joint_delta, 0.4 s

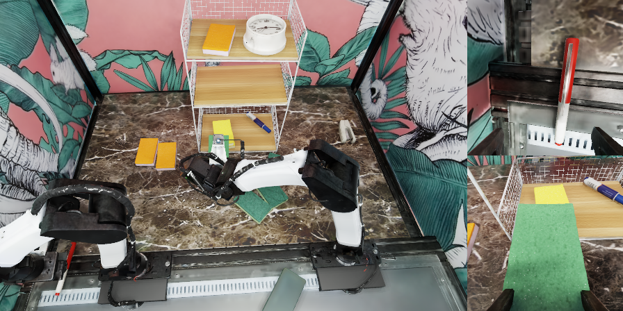R joints 68 113 75 -21 51 55, 291 56 113, 84 -1 -55, -4 -100 -4, 53. L joints 101 74 42 -51 12 97, -3 524 74, 18 16 -97, 5 -99 -16, 79. Camera -190 38 838, 57 -4 -82, -6 -100 0

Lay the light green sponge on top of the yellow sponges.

R508517520477523503459 L515515484498498516501
